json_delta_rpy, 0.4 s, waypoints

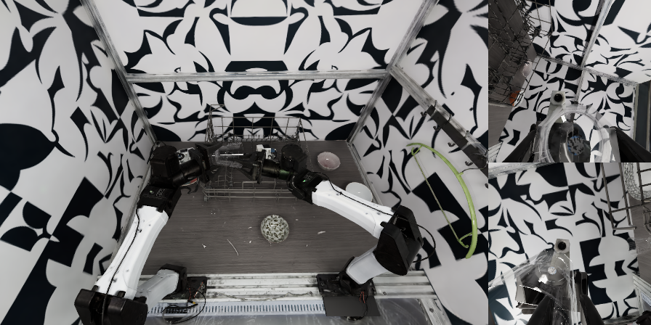R 314 83 347, 31 95 -7, -21 0 -98, 22. L 324 142 371, 65 -74 -16, 32 7 94, 68. Camera -120 67 885, 63 -1 -78, -2 -100 0

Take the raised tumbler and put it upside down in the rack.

{"right": {"position": {"x": -10.4, "y": -24.8, "z": 30.0}, "rotation": {"roll": 3.5, "pitch": -3.1, "yaw": 0.6}, "grip": 0.25}, "left": {"position": {"x": 0.0, "y": 2.0, "z": -2.0}, "rotation": {"roll": 0.1, "pitch": -0.6, "yaw": 0.0}, "grip": 0.32}}
